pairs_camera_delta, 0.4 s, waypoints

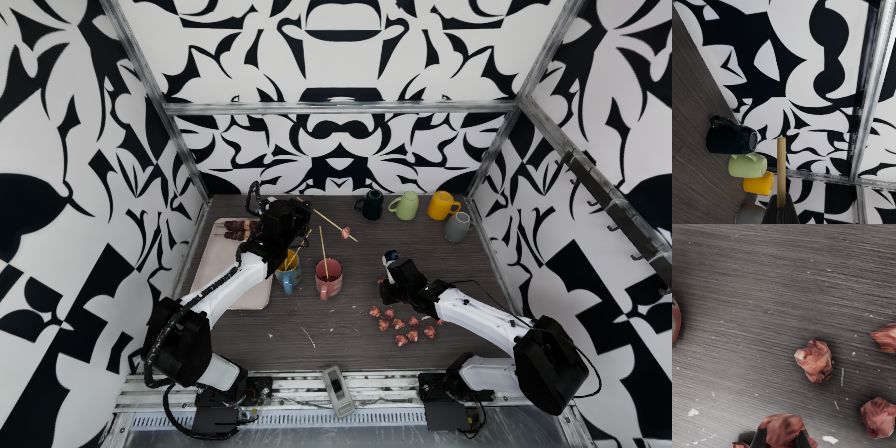R 158 200 901, -27 11 96, 95 -15 28, 17. L -84 -58 847, 31 -55 77, 19 -76 -62, 3. Camera 909, 1 -62 -78

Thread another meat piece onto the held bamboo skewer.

R: position x=-15 y=-44 z=-57 rotation rx=+8.8 ry=-10.9 rz=+18.9 grip=-3 | L: position x=+0 y=+0 z=+0 grip=-3
